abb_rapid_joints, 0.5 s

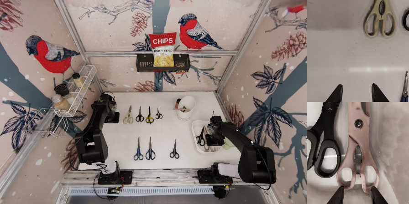R joints -2 73 41 -57 4 -1, 186 -324 47, 0 -6 -100, -5 -100 6, 35. L joints 8 90 75 -63 3 9, 319 342 138, 20 0 -98, -1 -100 0, 38. Camera -148 70 883, 65 0 -76, -1 -100 0
T_ROB_R: MoveAbsJ [-2.1,73.5,41.1,-56.9,3.7,-0.5], vmax, fine, tool0;
T_ROB_R: g_MoveTo 35.3;
T_ROB_L: MoveAbsJ [8.3,90.2,75.4,-63.5,3.3,8.6], vmax, fine, tool0;
T_ROB_L: g_MoveTo 37.9;

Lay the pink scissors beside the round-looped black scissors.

T_ROB_R: MoveAbsJ [-3.7,77.2,35.7,-47.4,2.9,-2.2], vmax, fine, tool0;
T_ROB_R: g_MoveTo 35.1;
